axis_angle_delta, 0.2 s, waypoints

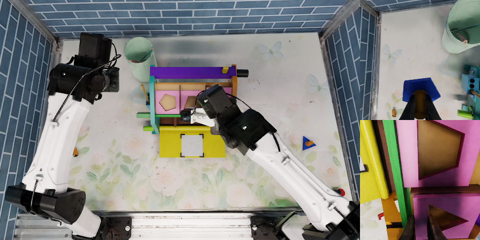R 366 -89 194, 50 0 -86, 86 -2 50, 16. L 456 263 240, 45 22 -87, 5 -97 -22, 14. Camera 154 18 868, 26 2 -97, -1 -100 -2

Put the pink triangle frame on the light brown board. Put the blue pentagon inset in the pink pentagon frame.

right position: 0.6 0.0 -1.2; rotation: 0.00 -0.99 0.14 0.7; gripper: 0.0
left position: 0.0 0.1 -0.1; rotation: 0.43 -0.27 0.86 0.3; gripper: 0.0
